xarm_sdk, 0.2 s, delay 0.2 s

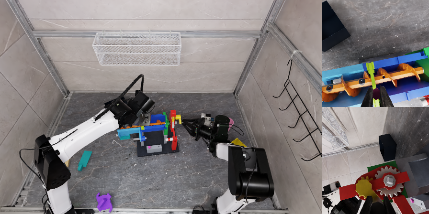R 384 -189 165, 57 80 -17, -25 -3 -97, 16. L 375 16 216, 59 -7 -81, -6 -100 5, 11. Camera -115 -77 873, 65 1 -76, 1 -100 0
right.set_servo_cartesian([384.2, -189.0, 165.3, -100.0, 10.8, -37.6])
right.set_gripper_position(141)
left.set_servo_cartesian([374.9, 16.3, 216.4, 176.6, -36.1, -1.2])
left.set_gripper_position(99)

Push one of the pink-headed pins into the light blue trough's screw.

right.set_servo_cartesian([384.4, -189.2, 165.2, -100.0, 10.8, -37.6])
right.set_gripper_position(117)
left.set_servo_cartesian([379.3, 34.7, 208.9, 176.6, -30.1, 2.2])
left.set_gripper_position(0)
